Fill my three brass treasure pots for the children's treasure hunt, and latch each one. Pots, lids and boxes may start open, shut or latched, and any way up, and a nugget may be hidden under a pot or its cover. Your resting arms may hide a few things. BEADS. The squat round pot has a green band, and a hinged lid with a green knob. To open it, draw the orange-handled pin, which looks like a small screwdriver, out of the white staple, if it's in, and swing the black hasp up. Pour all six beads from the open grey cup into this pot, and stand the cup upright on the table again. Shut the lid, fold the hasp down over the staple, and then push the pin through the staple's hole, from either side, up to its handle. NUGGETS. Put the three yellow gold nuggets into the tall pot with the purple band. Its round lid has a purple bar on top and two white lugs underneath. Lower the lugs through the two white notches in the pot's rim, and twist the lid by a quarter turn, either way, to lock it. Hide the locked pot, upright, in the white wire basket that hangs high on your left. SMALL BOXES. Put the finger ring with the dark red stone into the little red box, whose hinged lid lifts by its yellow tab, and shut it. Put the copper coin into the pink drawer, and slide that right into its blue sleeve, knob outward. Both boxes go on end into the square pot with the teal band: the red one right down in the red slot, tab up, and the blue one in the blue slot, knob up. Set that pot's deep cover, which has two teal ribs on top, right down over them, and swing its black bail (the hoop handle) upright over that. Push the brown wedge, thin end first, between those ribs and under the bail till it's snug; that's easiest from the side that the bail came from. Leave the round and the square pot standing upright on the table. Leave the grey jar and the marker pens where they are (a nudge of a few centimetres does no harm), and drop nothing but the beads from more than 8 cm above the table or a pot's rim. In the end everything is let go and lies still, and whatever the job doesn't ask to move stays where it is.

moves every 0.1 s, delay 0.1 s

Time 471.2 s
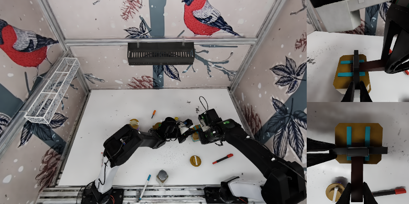C549 R571690347496596528597497524016 L559691360593528524524503403010

R503510481496499499490 L494516497494500505492
R502509482496499499490 L494515497494499505492
R502509482496499499490 L494516497494499505492
R502508484496499499490 L493514499495499504492
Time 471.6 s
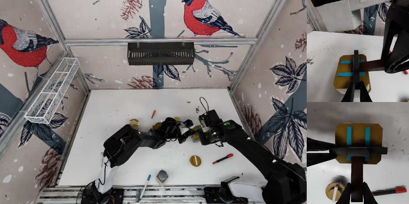C549 R571691346496596528597497524016 L559691359593528522522502403010

R501507488496498499490 L493513502495498504492
R500506490496498499490 L492512504496497504492
R500505492496499499490 L492511506497496503492
R500503493496499499490 L492510507498496503492
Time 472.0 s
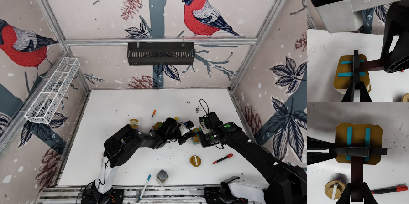C549 R572692344497596527597496524016 L560692357593530519520500402010

R500502494497499499490 L493509508498495503492
R501502495497499500490 L493508508498495503492
R501502496 L493508509499495502492
R500502496 L493508509499495502492
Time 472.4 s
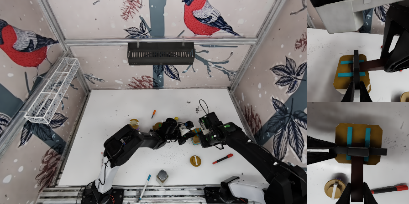C549 R572692343497596526597496524016 L560693357594530518519499402010

R500501497 L493508509499495502492
R500501498 L493507509499495502492
R501501498 L494507509499495502492
L494506509500495502492
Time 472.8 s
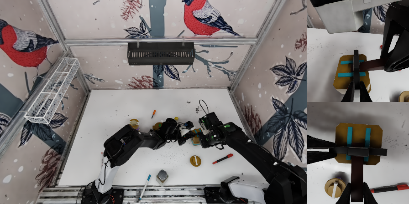C549 R572692343497597525597497524016 L560693356594531517518499402010

L494506510500495502492
L493506510500495502492
R495502496 L494506510500494502492
R489503493499501499490 L494506510500495502492
R501503493499505499490 L494506511500494502492
R514502494500508500490 L494505511500494502492
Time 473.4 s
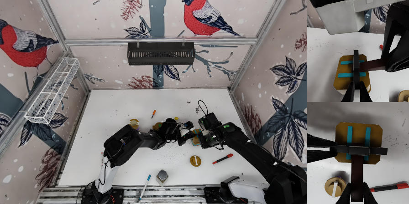C549 R571692342499597525597495524016 L559693356594531516518498402010

R506502492499507501490 L494505512500494502492
R495502489500506500490 L494504512500494502492
R497502491500503499490 L496503510501495501492
R502502492500501500490 L497502508501496501492
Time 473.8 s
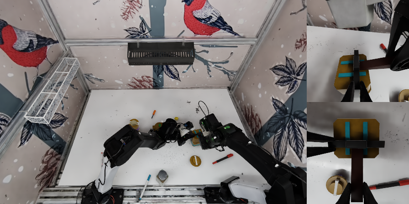C549 R571692340498597524598496520016 L559694356593532517519498402010

R505502495 L497501507501497500492
R504503495 L498501505
R504507495 L498501503
R505512494495501497490 L498501502
